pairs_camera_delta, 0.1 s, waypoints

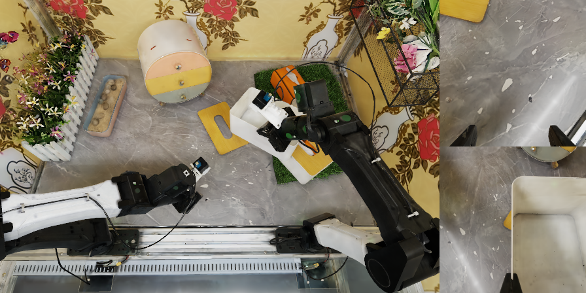R 115 -42 717, -57 1 82, 56 -72 40, 2. L -81 125 774, 41 6 91, 65 68 -34, 64. Camera 846, 2 -46 -89

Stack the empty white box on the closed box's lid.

R: position x=+64 y=-3 z=-15 rotation rx=+4.4 ry=+3.8 rz=+9.0 grip=-2 | L: position x=+0 y=+0 z=+0 rotation rx=-0.1 ry=+0.0 rz=+0.2 grip=+1
